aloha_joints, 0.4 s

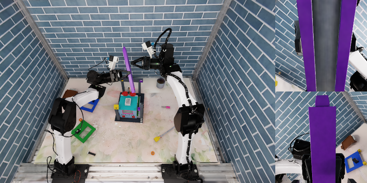R joints 11 114 118 -17 -71 29, 459 -61 405, 14 99 -7, 73 -15 -67, 55. L joints -22 121 90 65 63 -74, 429 -27 361, 2 -97 26, -74 16 66, 30. Camera -120 -86 875, 63 1 -78, 0 -100 -2
[-0.383, 2.105, 1.578, 1.131, 1.094, -1.296, 0.32, 0.192, 1.990, 2.051, -0.296, -1.246, 0.500, 0.58]

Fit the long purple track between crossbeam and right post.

[-0.383, 2.105, 1.578, 1.128, 1.094, -1.296, 0.00, 0.241, 2.020, 2.097, -0.268, -1.162, 0.524, 0.58]
